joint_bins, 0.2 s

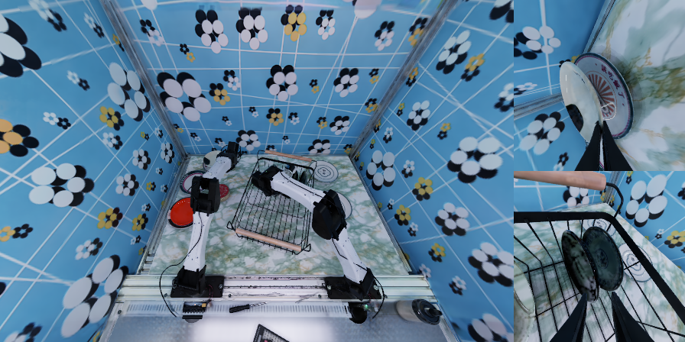R joints 45 136 123 -90 54 86, 395 -102 140, 47 -67 -58, -66 -70 28, 30. L joints -10 148 129 -38 -34 45, 617 290 59, 53 47 -70, -49 -51 -71, 4. Camera -47 67 798, 64 1 -77, 1 -100 0

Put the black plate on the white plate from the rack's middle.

125 126 120 141 129 123 85 128 130 124 135 127 128 0
